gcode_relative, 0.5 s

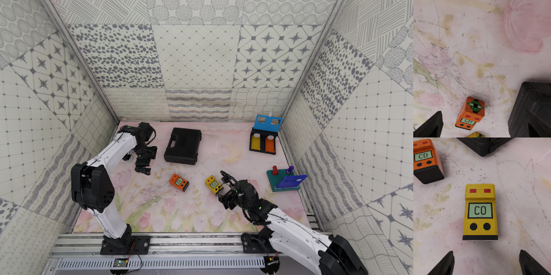R 209 -140 66, 57 47 -67, 63 -78 0, 75. L 326 235 122, -2 -6 -100, 100 -8 -2, 92. Camera -106 -40 878, 63 -1 -78, -1 -100 1

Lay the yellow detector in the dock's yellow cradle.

T1 G91 G1 X21.2 Y27.1 Z-15.8 A0.3 B-0.8 C1.1 S76.2
T2 G91 G1 X0.0 Y0.0 Z0.0 A0.0 B0.0 C0.0 S92.5
